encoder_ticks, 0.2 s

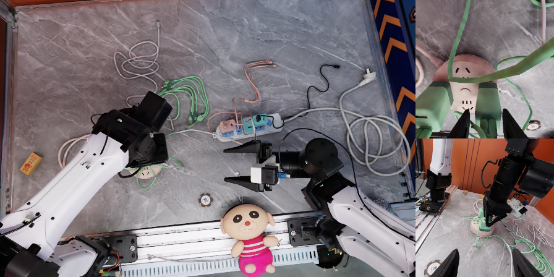R joints 26 72 14 48 -58 -24, 184 -51 172, 9 99 -10, 96 -6 28, 60. L joints -34 97 68 -64 1 -39, 234 142 77, -4 2 -100, 9 -100 -2, 38. Camera 139 5 768, 18 -2 -98, -9 -100 0
2348,2868,2206,2592,1391,1775,60,1657,3157,2826,1323,2057,1603,38

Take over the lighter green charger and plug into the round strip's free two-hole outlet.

2348,2868,2206,2592,1391,1775,60,1654,3140,2899,1240,2058,1600,38
